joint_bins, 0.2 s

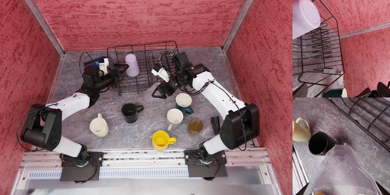R joints 23 85 73 -52 -36 -16, 275 -81 197, 10 66 -74, 76 -53 -37, 80. L joints -18 86 44 31 31 -68, 387 85 214, 63 -76 -19, -10 -32 94, 93. Camera -159 -29 889, 50 1 -87, -2 -100 -2

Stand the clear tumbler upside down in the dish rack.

125 119 110 191 100 167 170 134 129 101 194 154 68 255
